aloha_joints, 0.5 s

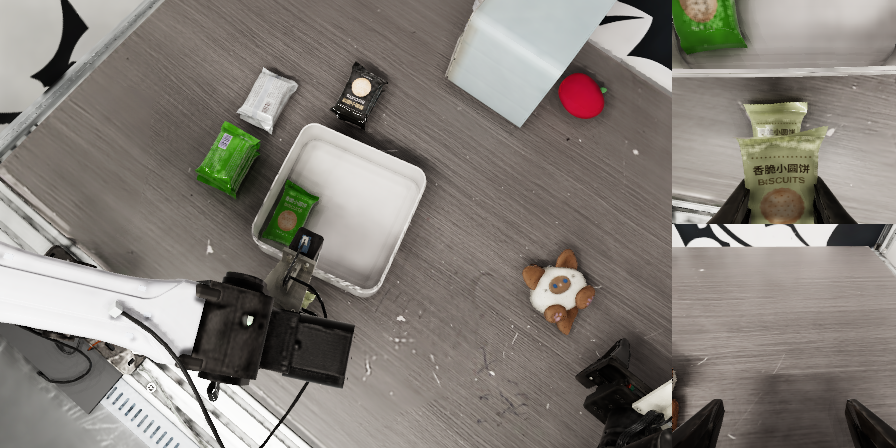R joints 1 92 21 42 4 1, 378 -308 52, 87 -5 -49, -5 -100 2, 85. L joints -63 86 55 -55 -10 -75, 143 93 62, 17 5 -98, 22 -98 -1, 38. Camera 145 5 763, 19 15 -97, 62 -79 0
[-1.098, 1.508, 0.952, -0.968, -0.179, -1.308, 0.45, 0.025, 1.612, 0.365, 0.741, 0.070, 0.014, 1.00]

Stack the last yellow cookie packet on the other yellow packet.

[-1.107, 1.509, 0.895, -0.899, -0.194, -1.323, 0.42, 0.025, 1.612, 0.365, 0.741, 0.070, 0.014, 1.00]
